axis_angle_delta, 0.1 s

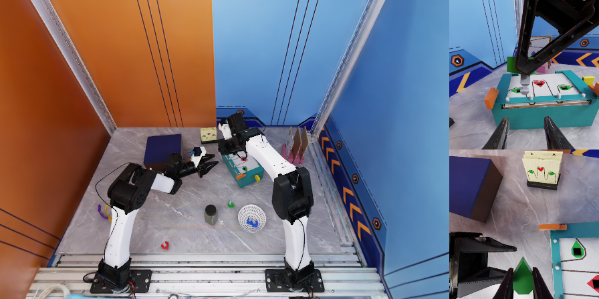R 477 -51 172, 44 43 -79, 43 -87 -24, 19. L 463 -10 113, 42 -91 -2, -90 -42 -6, 37. Camera -134 -58 879, 65 0 -76, 0 -100 0

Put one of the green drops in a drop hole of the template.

right gripper: 1.0
left position: -0.6 1.1 2.0; rotation: -0.39 -0.92 -0.03 2.9; gripper: 3.8
